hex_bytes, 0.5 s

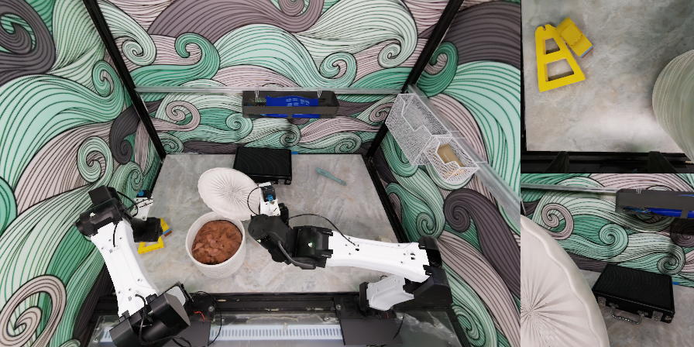R 12 558 362, -24 28 93, 97 -3 26, 2. L -339 655 306, 1 94 33, 100 -2 3, 55. Camera 885, 1 77 64, 100 -1 0

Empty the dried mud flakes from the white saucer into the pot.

7AEB1990C84655E9C8FFF800800800800800800675
